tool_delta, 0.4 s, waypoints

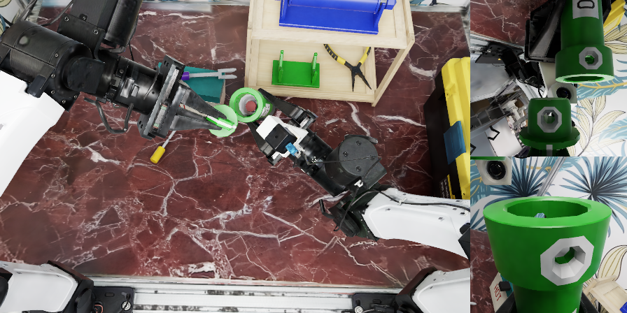R 38 580 348, -74 -15 66, 62 -52 58, 40. L -24 485 271, 86 50 -12, 41 -54 73, 11. Camera 822, 1 91 41, 100 -1 0

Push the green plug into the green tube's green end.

R500500501501499500460 L484520503497489498489
